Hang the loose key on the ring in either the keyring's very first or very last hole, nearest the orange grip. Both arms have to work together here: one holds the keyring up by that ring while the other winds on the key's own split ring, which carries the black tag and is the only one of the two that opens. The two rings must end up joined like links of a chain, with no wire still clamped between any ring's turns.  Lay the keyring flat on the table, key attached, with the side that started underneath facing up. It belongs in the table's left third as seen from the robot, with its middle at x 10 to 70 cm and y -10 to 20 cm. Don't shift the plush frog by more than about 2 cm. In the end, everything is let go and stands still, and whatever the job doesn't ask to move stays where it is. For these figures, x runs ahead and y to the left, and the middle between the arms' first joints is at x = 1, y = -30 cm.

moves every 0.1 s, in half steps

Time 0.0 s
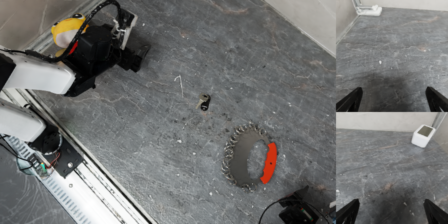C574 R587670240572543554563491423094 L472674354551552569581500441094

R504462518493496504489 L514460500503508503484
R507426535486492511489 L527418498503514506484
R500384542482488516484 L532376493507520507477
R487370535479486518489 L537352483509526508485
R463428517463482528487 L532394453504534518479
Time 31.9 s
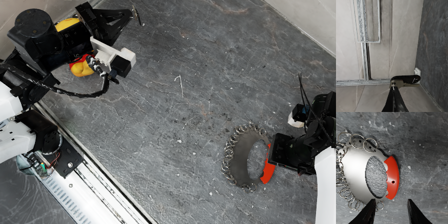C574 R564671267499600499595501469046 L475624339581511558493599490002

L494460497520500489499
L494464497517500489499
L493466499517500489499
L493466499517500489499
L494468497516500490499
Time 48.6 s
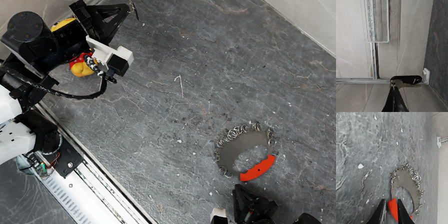C574 R538678249466558574520428566017 L474619338581502558499600498002

R503514517499506496500
R503514520497504494500
R504510516497504494500
R506506511500504494500
R509500508501504493500
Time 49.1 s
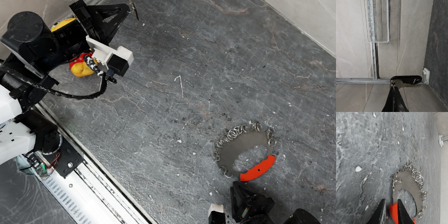C574 R537680251467559574521429567017 L474619338581502558499600498002

R507500507500502494500
R506502506
R504504504
R504504504
R504502504
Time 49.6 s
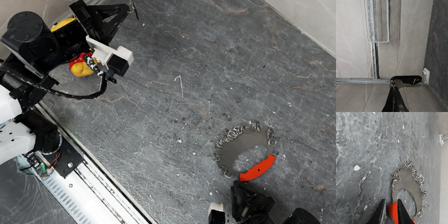C574 R538680251468560574520428567017 L474619338581502558499600498002

R504498504
R503496506
R501496504
R501496504
R501496504
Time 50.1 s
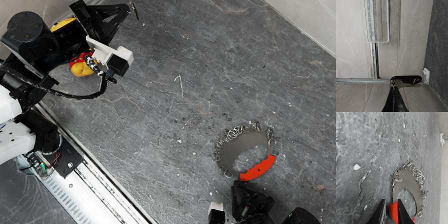C574 R538680252469560574520428567017 L474619338581502558499600498002

R503496503
hold
hold
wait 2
R493506504
R489510511501498499500
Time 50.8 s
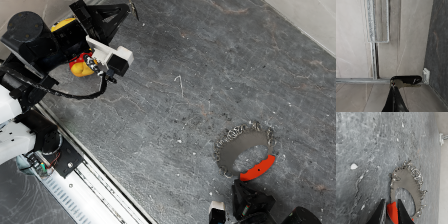C574 R538680252469560574519428567017 L474619338581502558499600498002

R487512516
R490512516
R496506513504502499500
R499506513
R497508511
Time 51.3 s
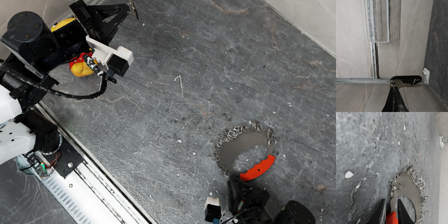C574 R536682255468559574517427566017 L474619338581502558499600498002

R494512511
R497508509
R499504504
hold
hold
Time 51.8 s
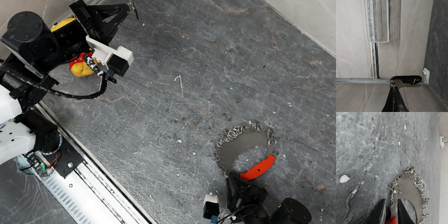C574 R536683256468559574517427566017 L474619338581502558499600498002

hold
hold
hold
R497504497
R499504496
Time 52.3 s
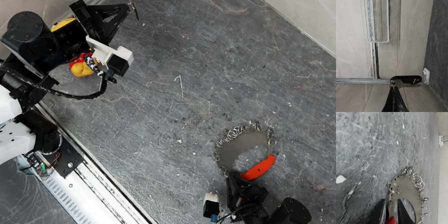C574 R536683257469559575518426565017 L474619338581502558499600498002

R499504496
R499504496
R500504497
hold
hold
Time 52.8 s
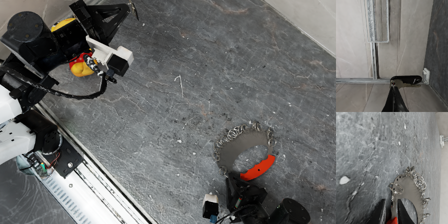C574 R535684256469559574518427566017 L474619338581502558499600498002

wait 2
R500498503500500500494
R500500503500500500494
R499500504500500500495
R499500504
R499498504500500500490
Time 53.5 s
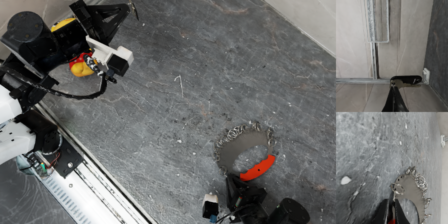C574 R535684256469559574518427566006 L474619338581502558499600498002

R499496504501500499491
R499498504
hold
hold
hold
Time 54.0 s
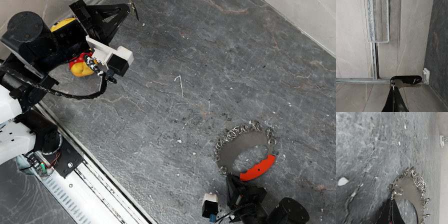C574 R535684257469559574518427566002 L474619338581502558499600498002

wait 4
R501492501500500503499
R501486501500502506499
R503472503500504511499
R504460501501506516499
R506442503503510520499
R506428506506510525499
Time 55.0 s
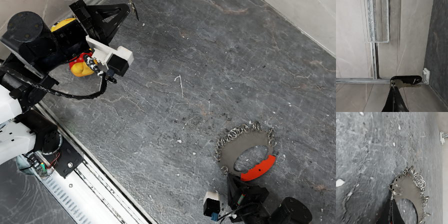C574 R536680257469559574525430567002 L474619338581502558499600498002

R504438507507506521499
R500456506507502516499
R496474501504498510499
R496478501506498508499
R496476504509496506499
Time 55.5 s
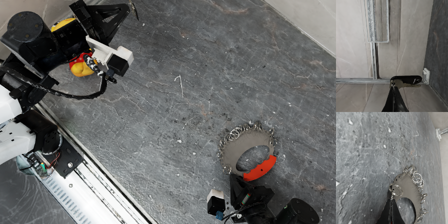C574 R536677257468558575533433566002 L474619338581502558499600498002

R497474506510496504499
R499476507510496501499
R500482506507496501499
R500488506
R500496503
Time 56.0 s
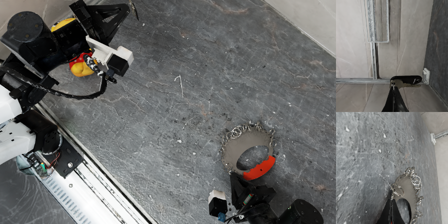C574 R536674258465554576533431564002 L474619338581502558499600498002

hold
hold
hold
R510482507500510511499 L511480480500508500499
R518460515502518524499 L522462460500516500499
R527440521503524537499 L527446442500522500499
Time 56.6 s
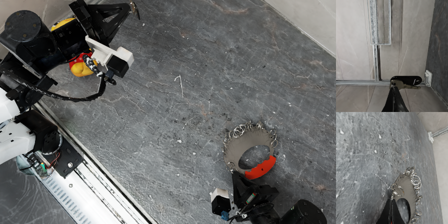C574 R537671259466552578539432562002 L476614335583500555500600500002

R528430525503526542499 L528446432499524501499
R526430520500526548499 L522460429494524506499
R520432517499526552499 L519470429492524509499
R518428513499524555499 L512476428490524510499
R517426511499524555499 L508478426490524510499
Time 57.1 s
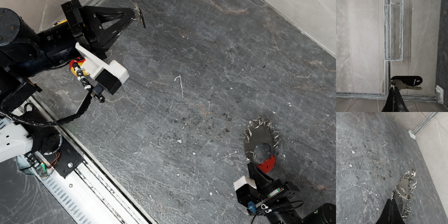C574 R543658263467541585563443552002 L479601323590496542503600503002

R514420508499522555499 L502480424492524511499
R510416507499522555499 L500482424492524511499
R501410501499522555499 L495486422492524511499
R496406499499524555499 L494488421492524511499
R479408502497524551499 L494494424492522511499
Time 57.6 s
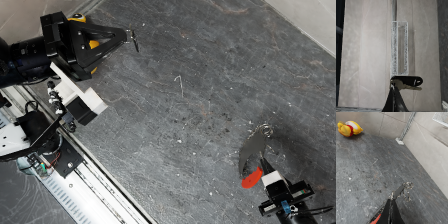C574 R545642264468530590584465541001 L478590306596495526505600503002

R468410507496522547499 L497500429493518513499
R472428511496518535499 L497508452494510511499
R468442519493520527499 L498508456494506511499
R462452521492520520499 L498508459496504510499
R459456521494518514499 L498504459497504509499
